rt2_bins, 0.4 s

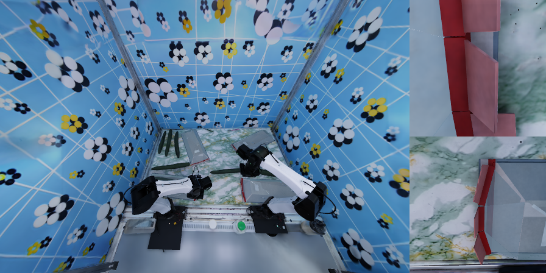R 172 -178 180, 2 2 -100, -6 -100 -2, 29. L 96 139 23, 4 5 -100, -14 -99 -6, 0. Camera -135 45 915, 65 3 -76, 1 -100 -4

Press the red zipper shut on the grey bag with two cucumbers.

0 128 128 128 128 128 128 181 124 137 123 137 132 127 255
